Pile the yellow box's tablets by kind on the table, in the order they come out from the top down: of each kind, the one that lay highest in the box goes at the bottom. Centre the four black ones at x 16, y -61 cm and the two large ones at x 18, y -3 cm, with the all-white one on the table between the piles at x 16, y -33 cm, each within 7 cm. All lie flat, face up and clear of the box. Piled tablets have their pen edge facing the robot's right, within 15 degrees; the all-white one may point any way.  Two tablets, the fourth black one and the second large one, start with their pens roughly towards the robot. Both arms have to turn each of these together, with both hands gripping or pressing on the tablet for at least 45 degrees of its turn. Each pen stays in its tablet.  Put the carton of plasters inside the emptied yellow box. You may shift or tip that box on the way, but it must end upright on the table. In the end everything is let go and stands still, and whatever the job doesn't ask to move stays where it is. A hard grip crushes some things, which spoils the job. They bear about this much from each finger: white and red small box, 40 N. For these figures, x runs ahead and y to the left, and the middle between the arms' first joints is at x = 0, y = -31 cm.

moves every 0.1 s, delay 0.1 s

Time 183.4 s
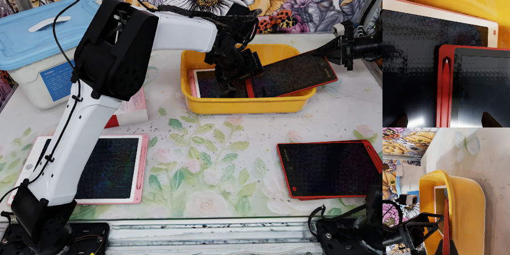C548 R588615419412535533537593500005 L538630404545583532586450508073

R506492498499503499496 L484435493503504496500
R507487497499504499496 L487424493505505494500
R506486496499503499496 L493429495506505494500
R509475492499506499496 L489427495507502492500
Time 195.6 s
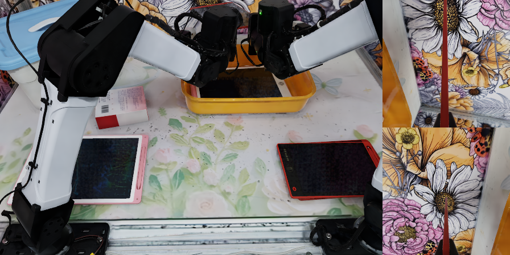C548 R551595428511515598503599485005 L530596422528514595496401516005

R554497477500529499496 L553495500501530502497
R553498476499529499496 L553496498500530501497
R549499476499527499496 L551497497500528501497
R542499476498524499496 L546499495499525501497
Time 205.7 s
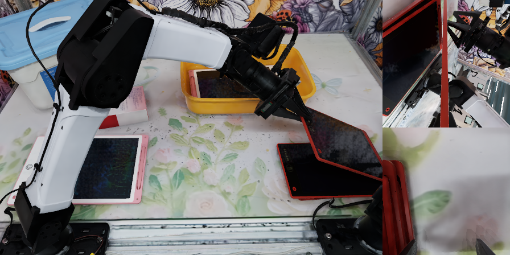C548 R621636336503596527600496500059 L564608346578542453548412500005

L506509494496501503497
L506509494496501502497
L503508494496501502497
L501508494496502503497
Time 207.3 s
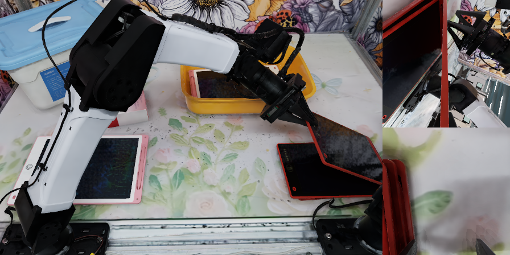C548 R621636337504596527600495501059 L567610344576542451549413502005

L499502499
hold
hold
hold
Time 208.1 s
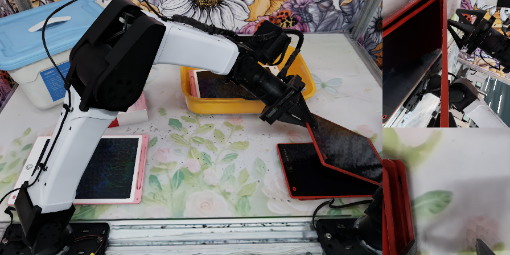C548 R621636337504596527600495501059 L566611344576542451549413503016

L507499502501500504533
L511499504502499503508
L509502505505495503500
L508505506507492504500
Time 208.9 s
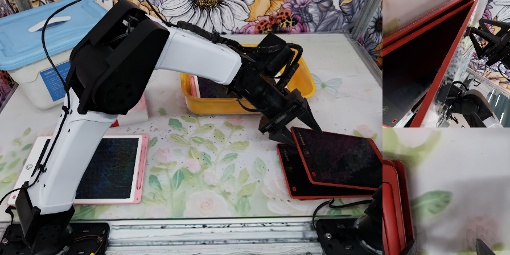C548 R621636337504596528600495501059 L565620341574555462562422508049

L510474526526474493500
L509478528525472492500
L506486528524471490500
L504491528524471488500
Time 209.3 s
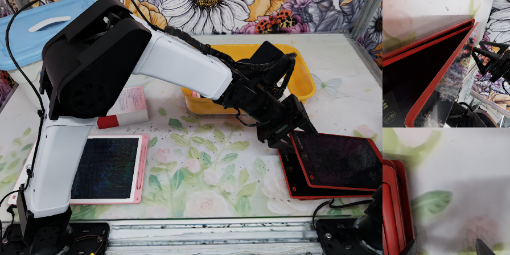C548 R621636337504596528600495501059 L564622342578561488562422507049

L504490528524471486500
L504485530525470484500
L505479530524471484500
L503481529523472486500
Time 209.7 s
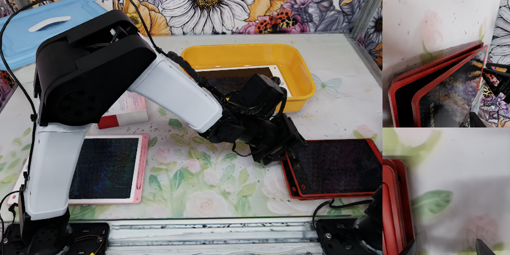C548 R621636337504596527600495501059 L563629343581557515557418506049

L499487526518478493500
L496492523515483499500
L495495521511488503500
L494497517509491504500
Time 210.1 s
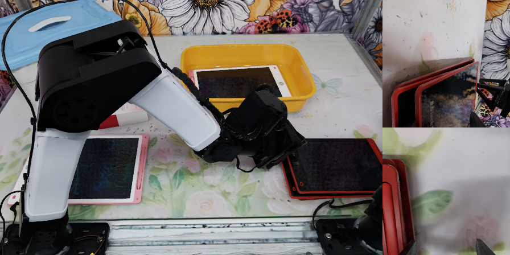C548 R621636337504596527600495501059 L562629346579553532554416504049

R501497501 L488497512507494504500
R502494501 L482497509507495504500
R502488501 L473495507506495505500
R503481502 L468492505506496506500
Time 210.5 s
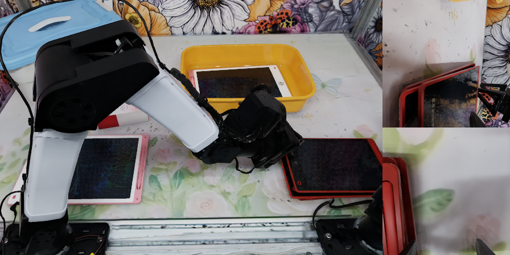C548 R620636336503597526600497501059 L559629345577553534555417504049

R502464504 L468475506506496507500
R500450505 L471458509506496507500
R494443509 L473441517506496507500
R487443513 L470438523506496508500
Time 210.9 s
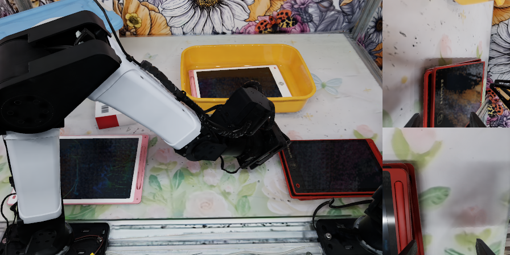C548 R621623338505596529600494502059 L550622343574558534560420505049

R483460521498501503500 L467456532503495512500
R484473527498503503500 L464475535501496516500
R486484532497505502500 L462490535499497519500
R490489537498506501500 L461496533498498519500
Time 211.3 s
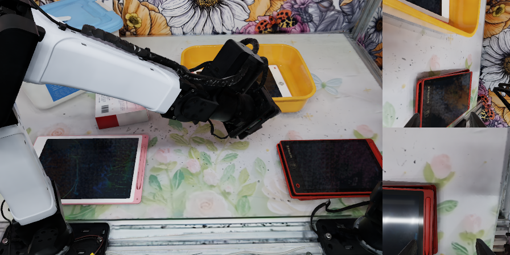C548 R614613347500596528600498507059 L542611353566566537568427510049

R493488542500506499500 L462493532498498518500
R496488546502507498500 L463491533498499517500
R500489538503506497500 L472492526500500514500
R500491541504506497500 L471497526499500515500
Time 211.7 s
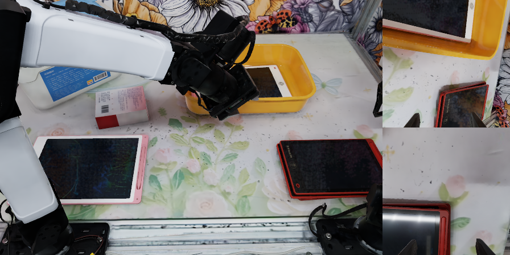C548 R609612358498597525600500507059 L532608363555576535576437516049

R499493544504506497500 L469505527498500517500
R496494551505504497500 L465506533497499518500
R499494544505504497500 L469504529499499515500
R499493544506505497500 L469503527498500516500
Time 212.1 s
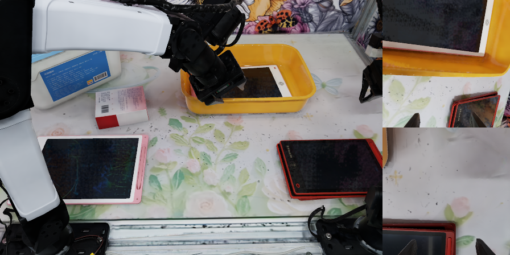C548 R606612368498597525600501506059 L524609371544584532583448521049

R497493547506504497500 L468503527498500517500
R494494553506504497500 L465503534497499518500
R497495545505503498500 L468503528498500516500
R497496545505504498500 L465504527498500517500
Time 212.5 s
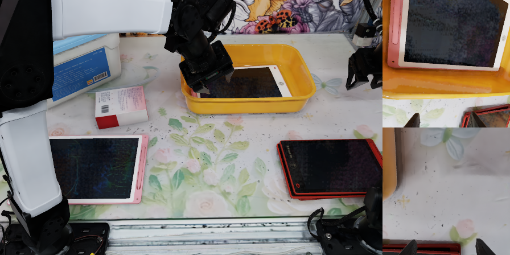C548 R602612380497596527600502505059 L517610379534590528588459525049

R496495547505504498500 L463505527497500518500
R492496553505503498500 L460504533497499519500
R494496545505502498500 L463504529498499517500
R495497544505503498500 L461504526498499518500
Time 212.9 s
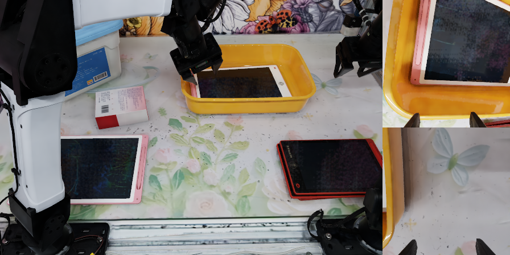C548 R599613392497596528600502505059 L509611387524594524591470528049

R495497543505503498500 L461504524497500519500
R494497546505503498500 L462503527497500519500
R494499539504502498500 L463503525498500518500
R496499533503502498500 L465504518497500517500
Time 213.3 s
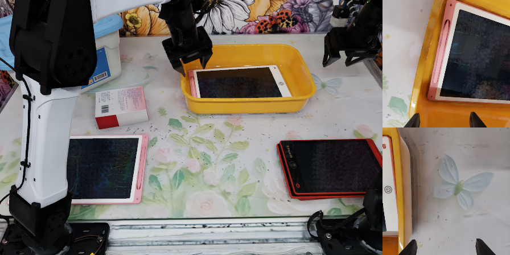C548 R596613403496595530600503504059 L502611395513597521593480531049

R498498528503503498500 L469503514497500515500
R499498525502503497500 L472502513498501514500
R499499521502502497500 L474502511499501512500
R499500519502502497500 L475502510499501512500
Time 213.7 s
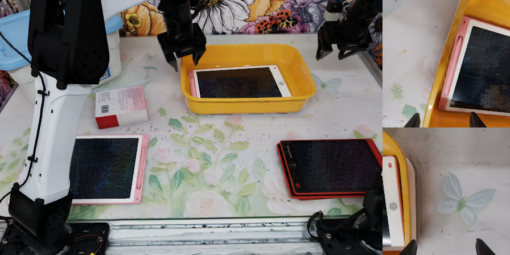C548 R594612409496595531600503504059 L498612398506598518594488532049

R500500517502502498500 L477502510499500511500
R500500517502502498500 L478502511500500510500
R500499518502502498500 L478502511500500510500
R499499517502502498500 L478502510500501510500
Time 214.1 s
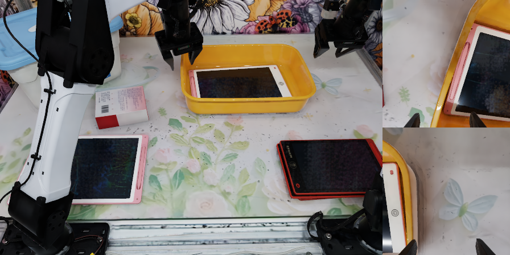C548 R594613412496595531600503504059 L496612400503599517594492533049

R500500514501501498500 L481501509500501509500
R501500511501501497500 L483501506500501509500
R502500509501502497500 L484501505501501508500
R502500509502502497500 L485501505501501507500
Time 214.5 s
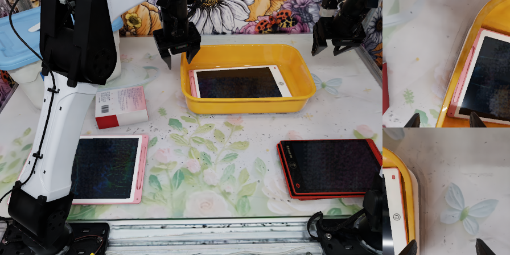C548 R593613413496595531600503504059 L494612401501599516594494533049

R502500509502501498500 L485501505501501507500
R502500509502501498500 L487501505501501506500
R502500509502501498500 L491501504501500504500
R501500507 L496500503
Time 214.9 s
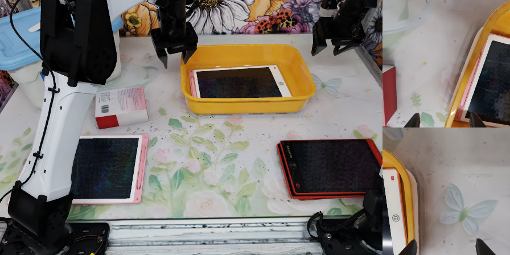C548 R594613414497595531600502503059 L491613402496599517595498532049

R501499505
R501498503
R501499502
hold
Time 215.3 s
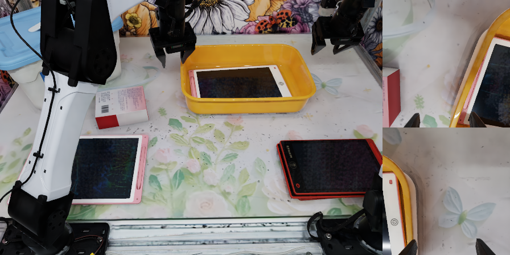C548 R594613415498595532600501503059 L491613402495598517595499532049

hold
hold
hold
hold
R500505499500500500490 L501504499500500500520
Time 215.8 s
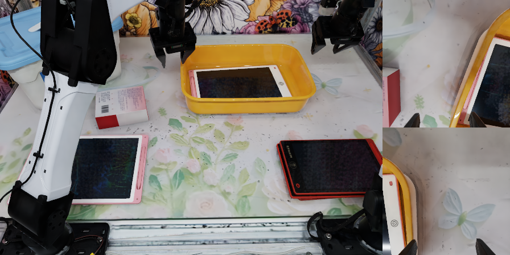C548 R594613416498595533600501503059 L491613402495598517595499532049

R500509499500500500490 L502508499500500500520
R500514498499500500495 L502513499500500500511
R500518496 L502517499
R500520495 L501521499
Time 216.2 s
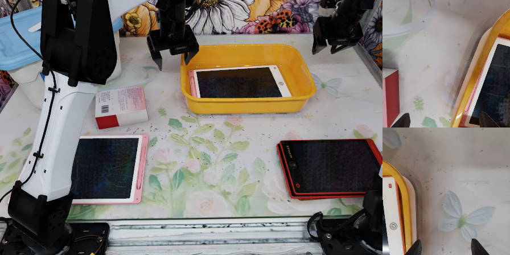C548 R594614416498594534600501503050 L490616402494599516595501532068

R500521496 L502523501
R500522496 L502524501
R500521496 L503521503503501498500
R500521496 L503518504504500498500
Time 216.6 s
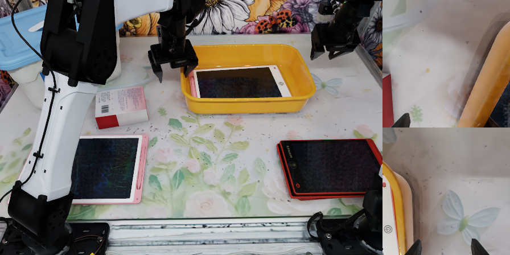C548 R594619416499594533600501503050 L490626401493599514595502532068

R500521496 L502516503504500498500
R500519496 L502514503502500498500
R500517496 L502512502
R500513496 L501507502501500498500
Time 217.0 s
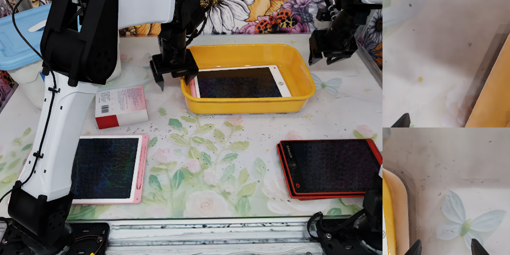C548 R594623416499594533600501503050 L491631402495599515595500532068

R500511496 L501510500497501498500
R500509496 L500512499494501498500
R500509494 L501510499495501498500
R500510494 L501509497493500497500
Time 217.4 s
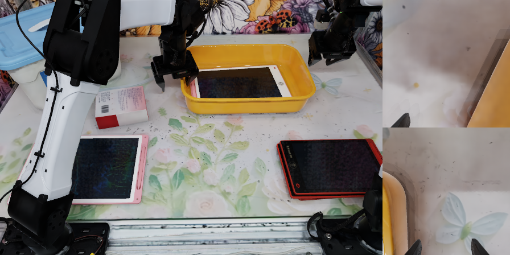C548 R594623416499594534600501503050 L491634403496599513595500532068

R500509494 L501507496492501497500
R500508494 L501505497493501497500
R500504496 L500507495493501497500
R500502498 L500507493492501497500
